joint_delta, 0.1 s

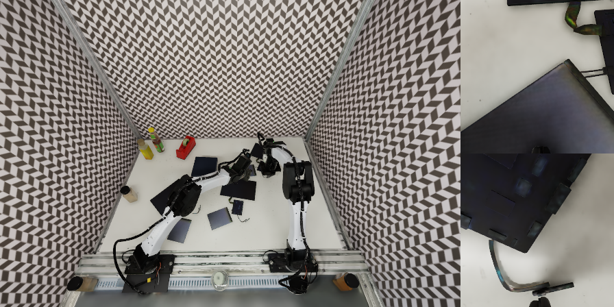R joints 6 127 101 -63 0 1, 423 -260 26, -1 -1 -100, 9 -100 1, 0. L joints -47 144 114 -18 -13 -12, 462 -131 18, 60 -32 -73, -49 -87 -1, 0. Camera -112 -53 880, 64 1 -77, -1 -100 -2

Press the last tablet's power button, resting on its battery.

R501500490509502501500 L502522500481501500500
